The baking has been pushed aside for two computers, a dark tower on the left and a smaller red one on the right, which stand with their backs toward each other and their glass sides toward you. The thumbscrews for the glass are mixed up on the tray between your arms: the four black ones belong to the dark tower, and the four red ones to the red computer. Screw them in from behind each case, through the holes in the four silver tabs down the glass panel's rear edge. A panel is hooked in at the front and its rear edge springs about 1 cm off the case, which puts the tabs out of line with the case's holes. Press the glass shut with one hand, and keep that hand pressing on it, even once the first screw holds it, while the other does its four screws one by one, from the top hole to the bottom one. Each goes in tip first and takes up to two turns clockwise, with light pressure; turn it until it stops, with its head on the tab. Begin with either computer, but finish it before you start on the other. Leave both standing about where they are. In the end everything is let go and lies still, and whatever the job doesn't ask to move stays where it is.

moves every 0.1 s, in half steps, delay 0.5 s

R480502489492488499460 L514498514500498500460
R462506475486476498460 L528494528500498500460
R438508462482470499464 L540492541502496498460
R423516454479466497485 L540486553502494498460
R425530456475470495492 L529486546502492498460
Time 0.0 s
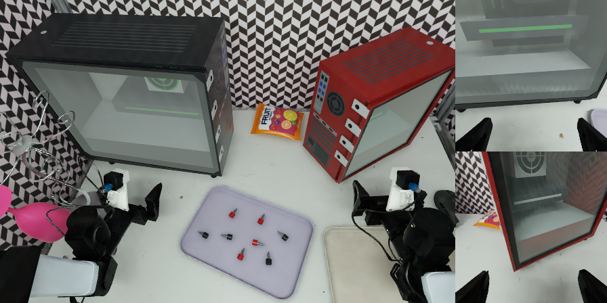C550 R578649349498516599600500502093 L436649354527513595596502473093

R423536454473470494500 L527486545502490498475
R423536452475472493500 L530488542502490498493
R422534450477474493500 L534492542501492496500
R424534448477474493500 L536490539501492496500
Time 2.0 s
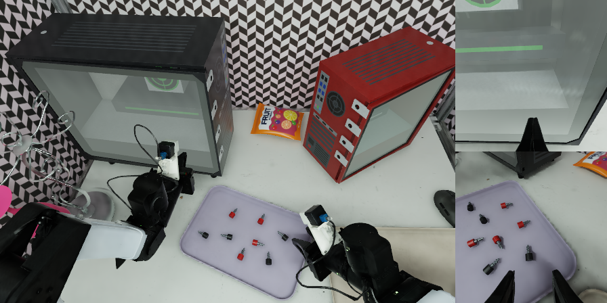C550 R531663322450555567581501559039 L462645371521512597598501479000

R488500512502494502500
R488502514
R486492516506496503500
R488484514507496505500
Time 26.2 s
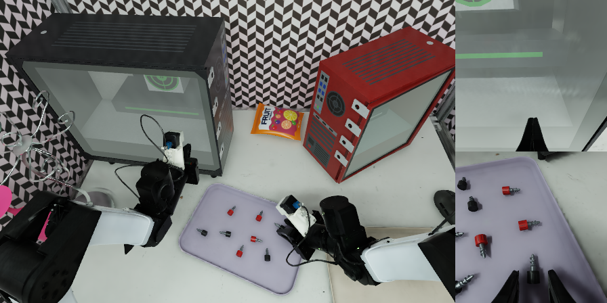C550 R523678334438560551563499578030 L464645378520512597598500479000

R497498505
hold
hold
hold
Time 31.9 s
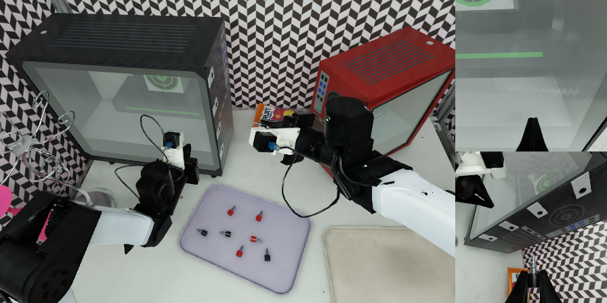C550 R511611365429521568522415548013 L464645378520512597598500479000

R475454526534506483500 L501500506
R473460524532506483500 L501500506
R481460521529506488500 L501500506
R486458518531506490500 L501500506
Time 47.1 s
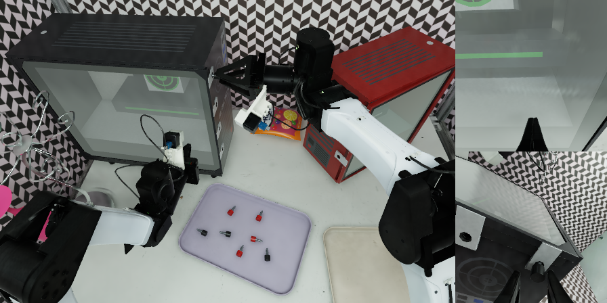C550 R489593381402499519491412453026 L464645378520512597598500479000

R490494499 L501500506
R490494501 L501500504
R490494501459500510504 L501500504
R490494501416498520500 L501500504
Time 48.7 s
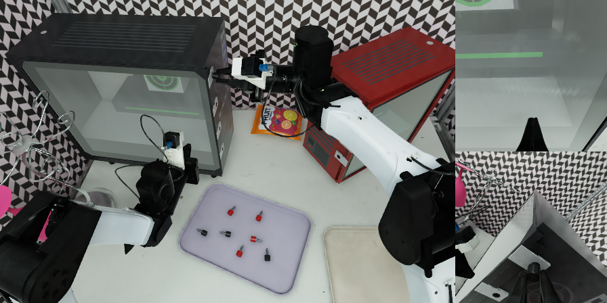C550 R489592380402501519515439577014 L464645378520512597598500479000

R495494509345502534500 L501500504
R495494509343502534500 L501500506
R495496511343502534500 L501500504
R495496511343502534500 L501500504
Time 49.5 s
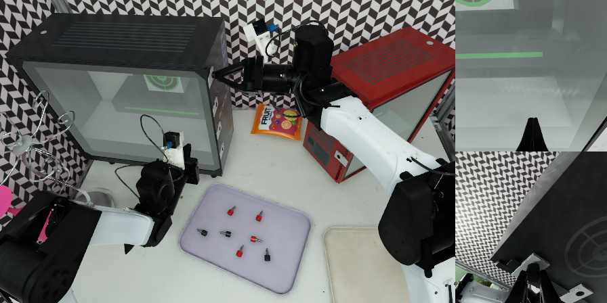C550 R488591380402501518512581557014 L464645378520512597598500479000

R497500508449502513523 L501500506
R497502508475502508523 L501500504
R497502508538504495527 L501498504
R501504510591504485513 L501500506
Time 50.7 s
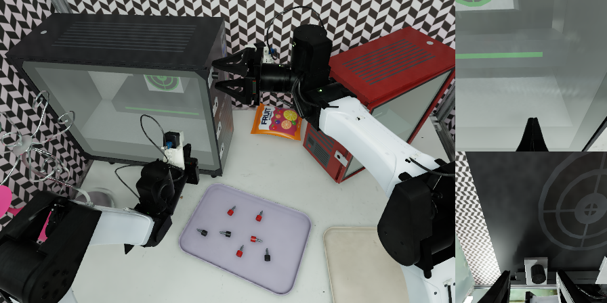C550 R487591380402501519502600508048 L464645378520512597598500479000

R504508512677506467500 L501500504
R504510512677506467500 L501500504
R504510512675506467500 L501500504
R506510511675506467500 L501498506
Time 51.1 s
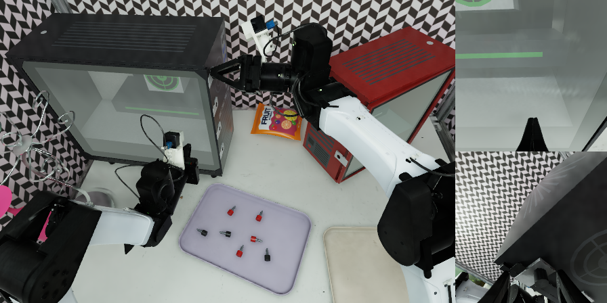C550 R487590380402500519515562577048 L464645378520512597598500479000

R506512511673506466500 L501498504
R504514512673508466500 L501498504
R504514512673508466500 L501500504
R506514511671508466500 L501500504
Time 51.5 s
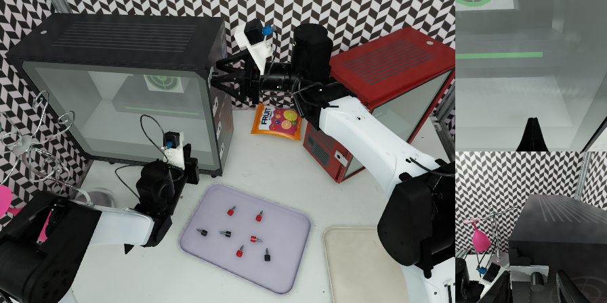C550 R487589380402498519519483597048 L464645378520512597598500479000

R506514511671506466490 L500500502
R506516511671506466490 L500500500
R506514511624506474495
R506516511576504483500
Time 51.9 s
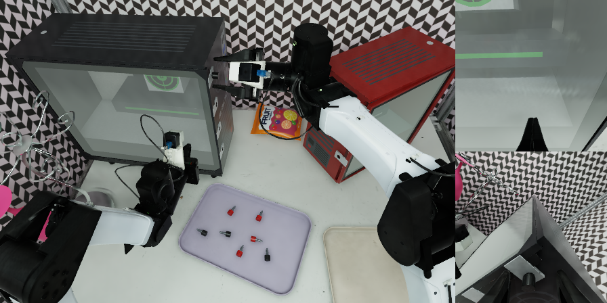C550 R487589380402498519512415552048 L464645378520512597598500479000

R506514511539504490500
R506514511522504495500
R506516511512504496500
R506514511508502497500
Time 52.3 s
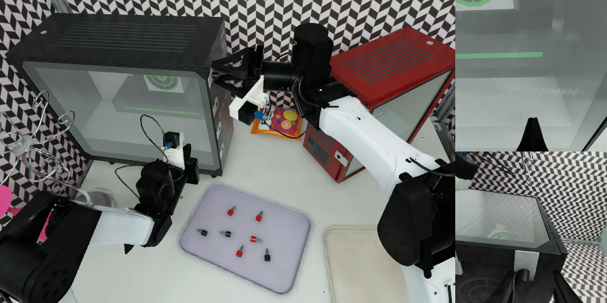C550 R487589379402498518498403476039 L464645378520512597598500479000

R503514510
R503514510
R503514510
R501514508
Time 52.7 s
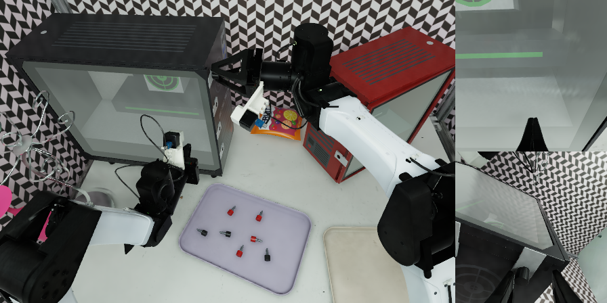C550 R487589379402498518494412454039 L464645378520512597598500479000

R499514506
R499514506
R499514506
R499514506
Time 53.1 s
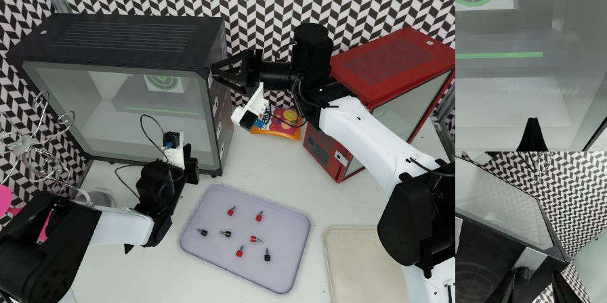C550 R487589379402498518493414450039 L464645378520512597598500479000

R499512504
R500506502
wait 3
R500500500498500500468 L500500502
R498500502498500500468 L501500506
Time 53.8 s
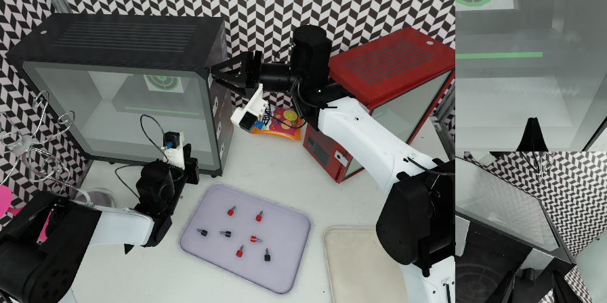C550 R487591380402498518493413451039 L464645378520512597598500479000

R496500503498500500485 L501500506
R496498501500500500494 L501500504
R496498501455500510494 L501500504
R496498503410498519494 L501500506
R498498502374498526490 L501500506
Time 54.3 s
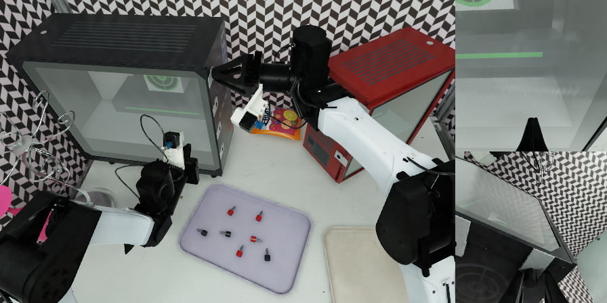C550 R487591380402498518492413451018 L464645378520512597598500479000

R498498502355498529490 L501498504
R496498501345496532490 L501500504
R498498500337496533490 L501500504
R498496500335496533490 L501500504
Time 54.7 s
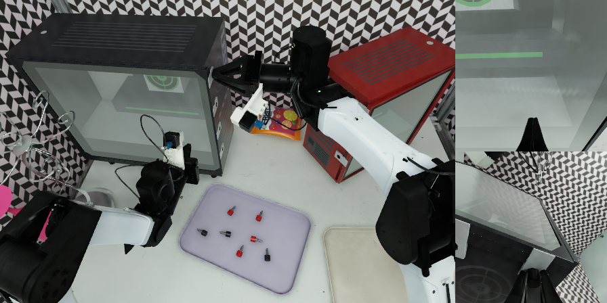C550 R487591380402498518494408460014 L464645378520512597598500479000

R498496500333496534490 L501498504
R498496498333496534490 L501500504
R498496498333496534490 L501500506
R498494498335496533490 L501500504
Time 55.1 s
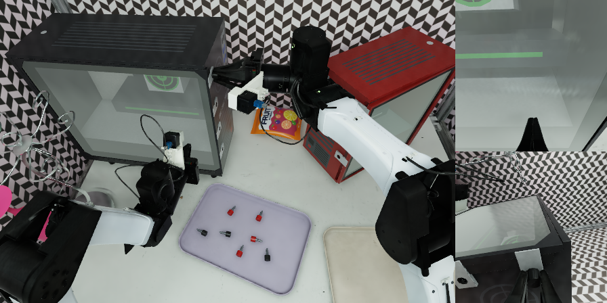C550 R487591381402498519507403524014 L464645378520512597598500479000

R496494499331496534490 L501500504
R498494498325496535490 L501500504
R498494500323498535490 L501498504
R498494502323498535490 L501500504
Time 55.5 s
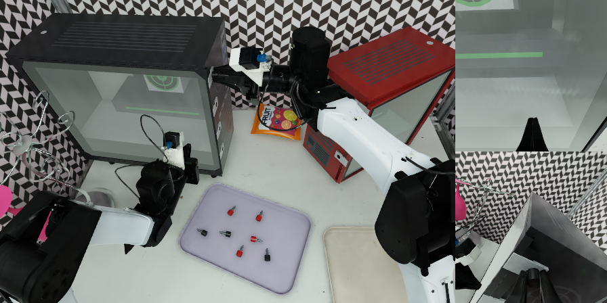C550 R487591381402498520518451585014 L464645378520512597598500479000

R498494502315498536490 L501500504
R498494502307498537490 L501500504
R499494504301498538490 L501500504
R499496504295498539490 L501500504
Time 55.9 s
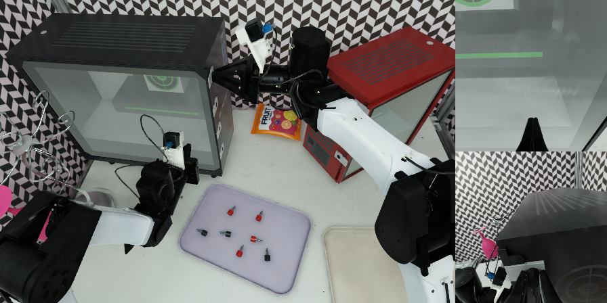C550 R487591381402499519518522596013 L464645378520512597598500479000

R499496504288498542490 L501498504
R498496502317498536490 L501500504
R498496502347498530490 L501500504
R500496502384500522523 L500500502
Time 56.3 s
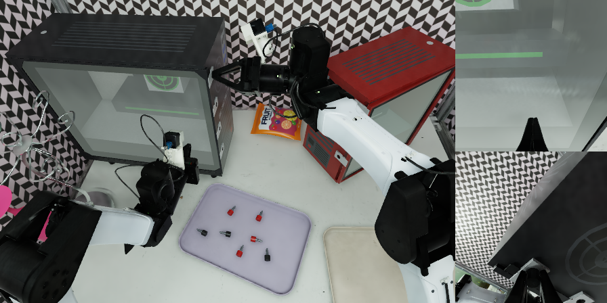C550 R487591381402499519511579561014 L464645378520512597598500479000

R502496502423500515523 L500500500
R502494500459500508518
R500494498482500504500
R497494496492500501500
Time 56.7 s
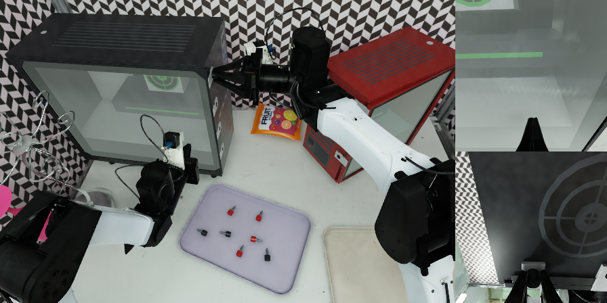C550 R487592381402500519499600496014 L464645378520512597598500479000

R499492496
R499492496
R500492498
R499490496
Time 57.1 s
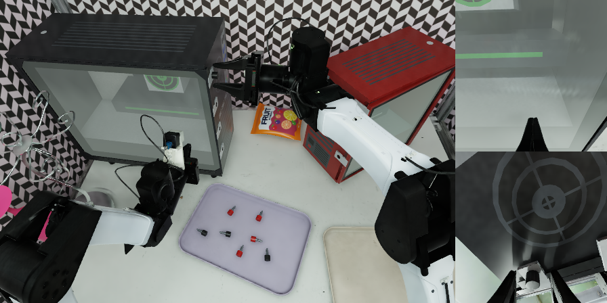C550 R487592382402500519492590457036 L464645378520512597598500479000

R500488498
R500488498
R502488498
R502492498
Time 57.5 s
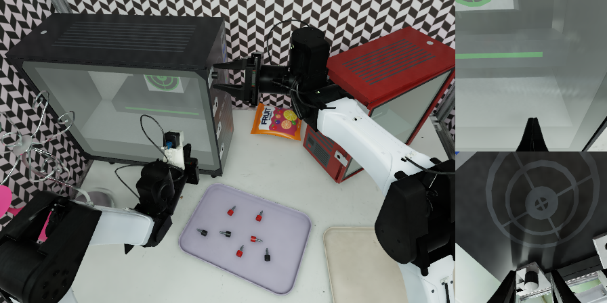C550 R487593382402501519491588454036 L464645378520512597598500479000

R500496498
R500496498
R500496498
R502496498
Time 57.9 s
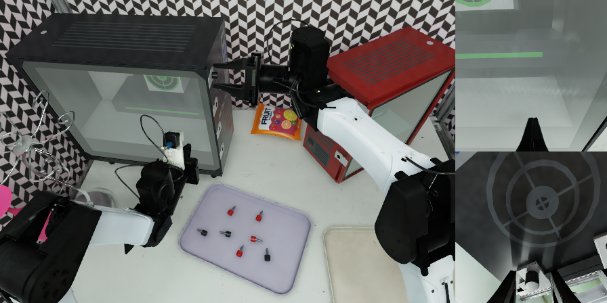C550 R487592382402501519491588454036 L464645378520512597598500479000

R502496498
R500496498
R500496498
R500496498
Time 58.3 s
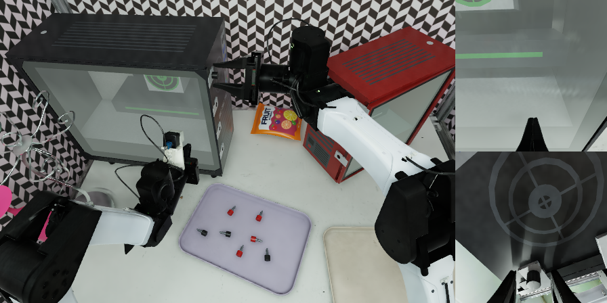C550 R487592382402501520491588454036 L464645378520512597598500479000

R502496500
hold
R502496498547500491508 L501500504
R502496498595500483508 L501500506
R502496498632502475505 L501498506
R502496498649502471500 L501500504
R523500493621510469495 L501500504
R545504488588522467494 L501498506
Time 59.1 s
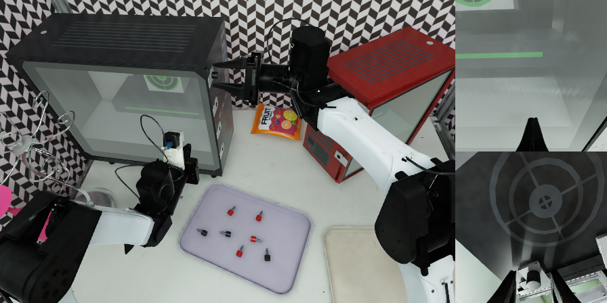C550 R487592382402501520492590456038 L464645378520512597598500479000

R556518470558530470500 L501498506
R560522455544532472500 L501500504
R548522457533528477500 L501500504
R534536457527526480500 L501500504
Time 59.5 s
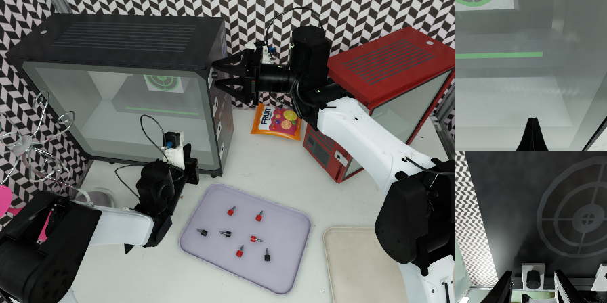C550 R487592382402500520502599510043 L464645378520512597598500479000

R524550458525526478500 L501498506
R522562455521526479500 L501500506
R513556448521524479500 L501500504
R512548444523524479500 L501500504
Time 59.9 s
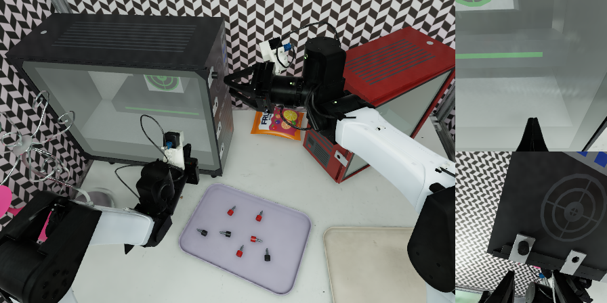C550 R495595376406508533520591537039 L464645378520512597598500479000

R513542446523524479500 L501498506
R515544447523526477500 L501500506
R515548447521528477500 L501500504
R515552451519528477500 L501500504
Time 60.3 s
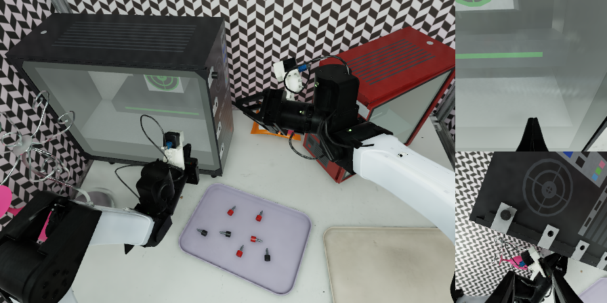C550 R501605368412515546536584541039 L464645378520512597598500479000

R517556451517528475500 L501498506
R517556451517528475500 L501500504
R520554453515528476500 L501500504
R519556451512528474500 L501498506
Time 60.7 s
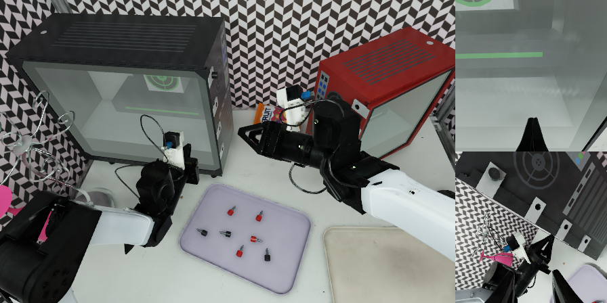C550 R502613357420521556550575543039 L464645378520512597598500479000

R522556453512530474500 L501500506
R524556452511530474500 L501500504
R526560452508530473500 L501500504
R528560452506530473500 L501500504
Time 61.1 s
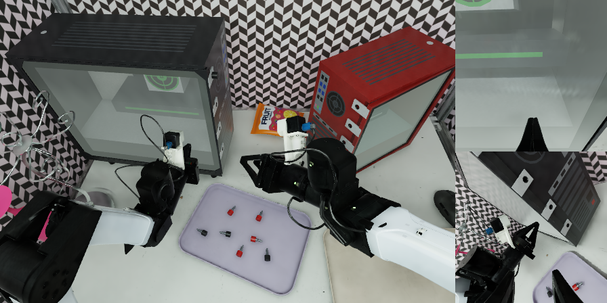C550 R503623347430527566564564542039 L464645378520512597598500479000

R528560454506530473500 L501500506
R530564451504530473500 L501498506
R531568451502532471500 L501500504
R532568453500532472500 L501500504
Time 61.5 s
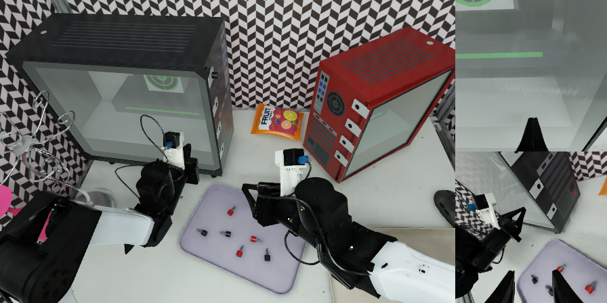C550 R504633336442533574577552537039 L464645378520512597598500479000

R534576453498532470500 L501500504
R539590450494534469500 L501500506
R541598450491534465500 L501500506
R544600453489534463500 L501500504
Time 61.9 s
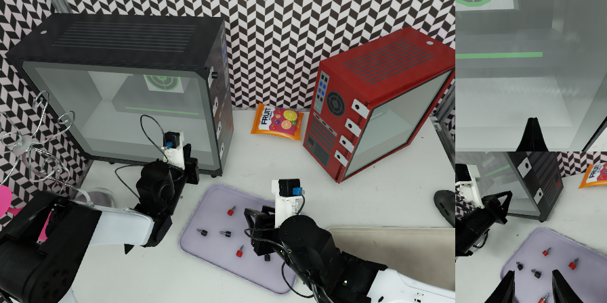C550 R506641327454539580587539530039 L464645378520512597598500479000

R545590463489534465500 L501498504
R539574472490532469500 L501498504
R532548483493526479500 L501500504
R529542492493524481500 L501500504
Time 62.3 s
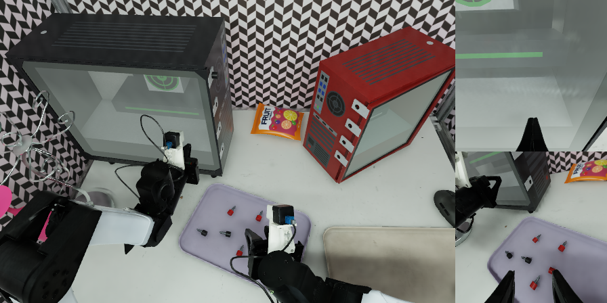C550 R506649318468543584594528522039 L464645378520512597598500479000

R530542498493522479500 L501500504
R526544498491520477500 L501500504
R524540499491518477500 L501500504
R526536496493516479500 L501500504
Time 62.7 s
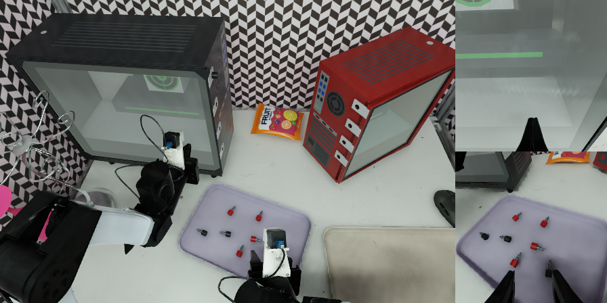C550 R509661312485551584599513510039 L464645378520512597598500479000

R526528496496514482500 L501500504
R528528498498510484500
R524526501500508488500 L500498502
R523528505501508490500 L500500500
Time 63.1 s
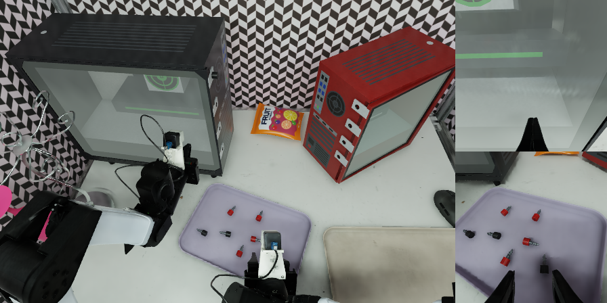C550 R509665312495556583600507502039 L464645378520512597598500479000

R521526505501508490500
R519520503501506492500
R518516501501506492500
R518514501501506494500
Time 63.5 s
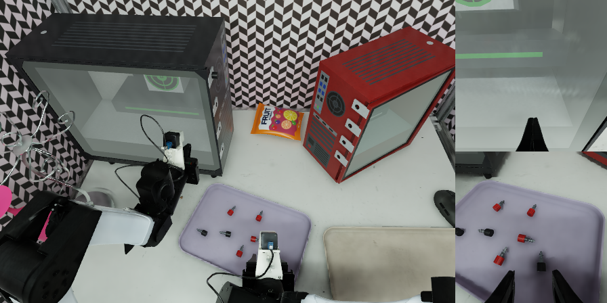C550 R510668312500558581600503498039 L464645378520512597598500479000

R518514501501506492500
R520514501501506492500
R518512501501506492500
R516508500501504494500
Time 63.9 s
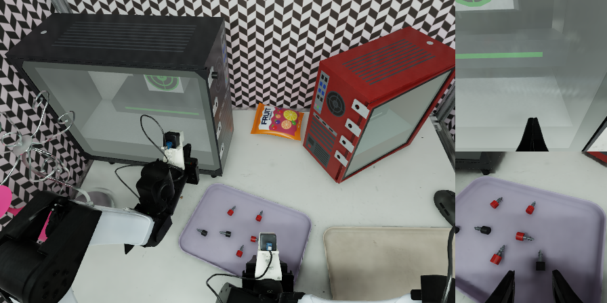C550 R510670312501559581600501498039 L464645378520512597598500479000

R512504498
R508504499
R506504499
R504504497
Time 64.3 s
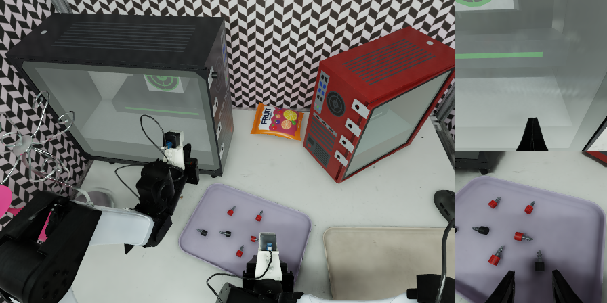C550 R511671313502558581600500497039 L464645378520512597598500479000

R504504497
R504504497
R502502500
hold
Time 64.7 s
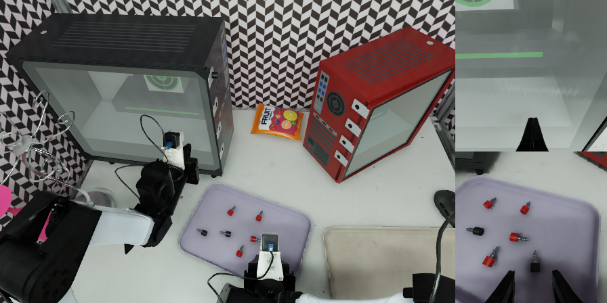C550 R512671313504558582600499495039 L464645378520512597598500479000

hold
hold
R499508506 L500500502
R500516514 L501500506
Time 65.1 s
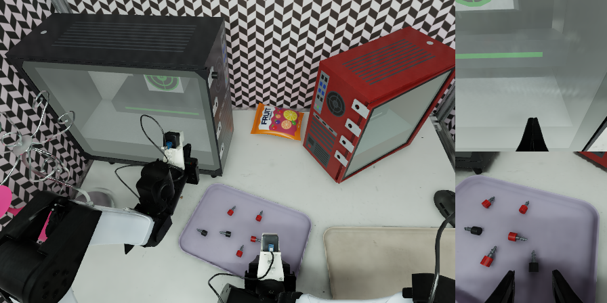C550 R512671313505558581600498495039 L464645378520512597598500479000

R499524518500502500500 L501500506
R495524519 L501500504
R490516514 L501500504
R487510510501498506500 L501500504
R487510506501498506500 L501500504
R488516504 L501500504
R492516503 L501500506
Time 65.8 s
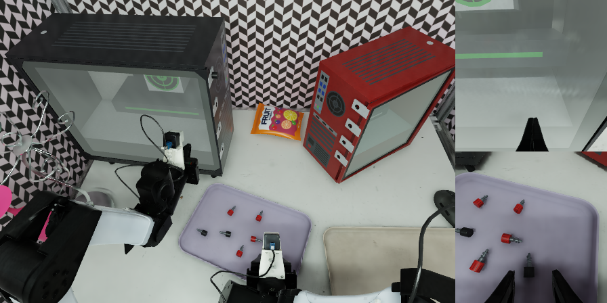C550 R514674315508558581600496493039 L464645378520512597598500479000

R492514503 L500500502
R492512503 L500500500
R490508503
R490504501
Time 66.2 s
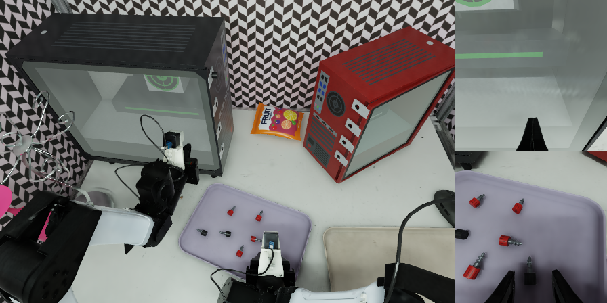C550 R514677316508557582600497492039 L464645378520512597598500479000

R490502501
R492502501
R492502499
R492502499
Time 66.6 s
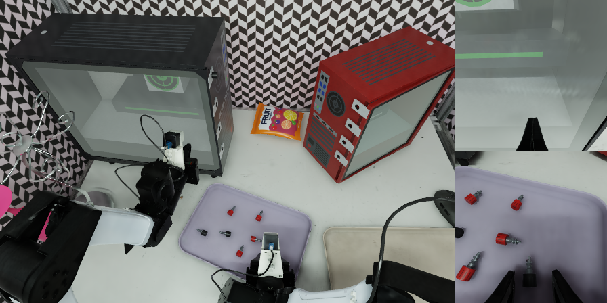C550 R514679316508557582600497492039 L464645378520512597598500479000

R494502499
R494502499
R496502499
R498502498
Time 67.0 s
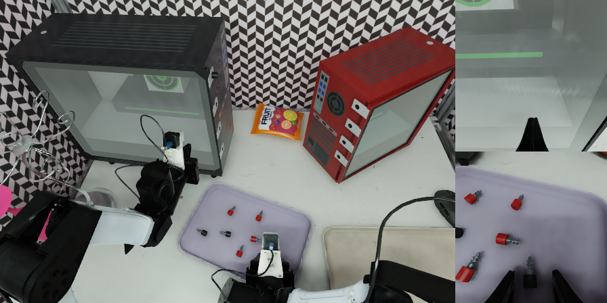C550 R513679317508557582600498492039 L464645378520512597598500479000

hold
hold
hold
hold
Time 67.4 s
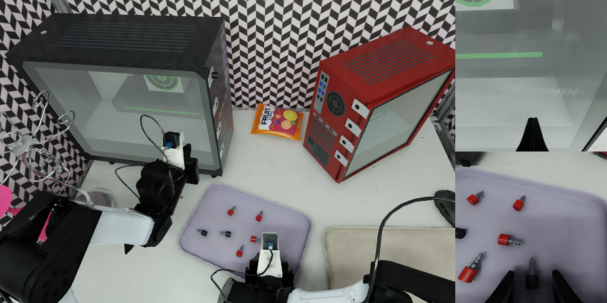C550 R513679317507557582600498493039 L464645378520512597598500479000

hold
R500500500500502500470
R500500500500502500470
R500500500500502500485
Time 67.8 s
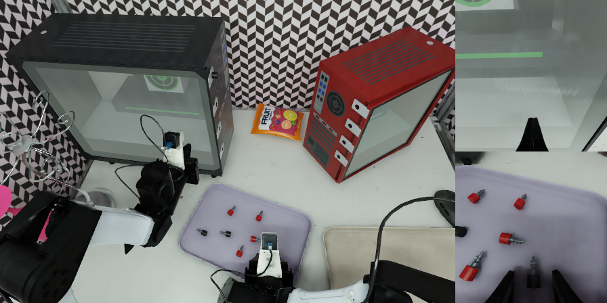C550 R513679316506558582600498493039 L464645378520512597598500479000

hold
hold
hold
R500500500500500500504
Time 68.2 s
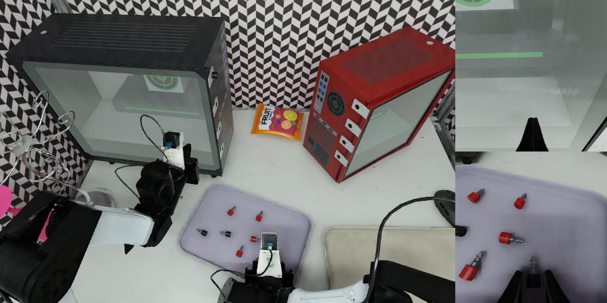C550 R513679316506558581600498494019 L464645378520512597598500479000

hold
hold
hold
R500480498 L501500504
R499460494 L501498506
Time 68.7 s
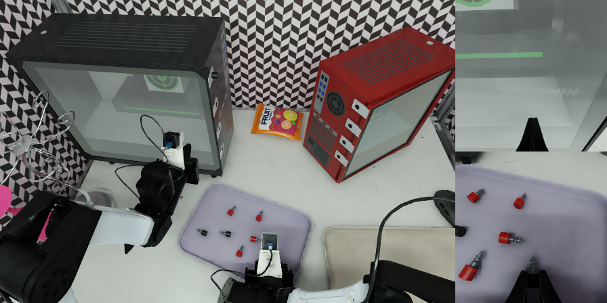C550 R513679316507558581600498493013 L464645378520512597598500479000

R498434498505488491500 L501498506
R495410509510476484500 L501498506
R487400524515466480500 L501498506
R491408536516460471500 L501498506
R495420547518458467500 L501498506
R493424553519456465500 L501500506
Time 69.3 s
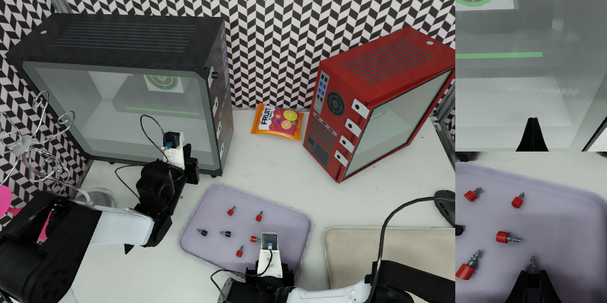C550 R514678316508559581600495493013 L464645378520512597598500479000

R483422555520454467500 L501498506
R476418556522452471500 L501498506
R472416558524452472500 L501498506
R472414560526452472500 L501498506
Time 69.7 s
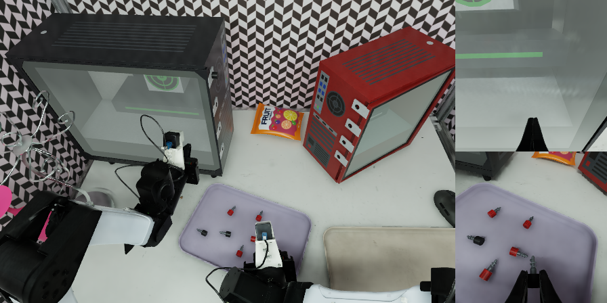C550 R512666319502554584599486507013 L464645378520512597598500479000

R470410561529450474500 L501498506
R468404561529450476500 L501498506
R464396562533450477500 L501498506
R461388564535450479500 L501498506
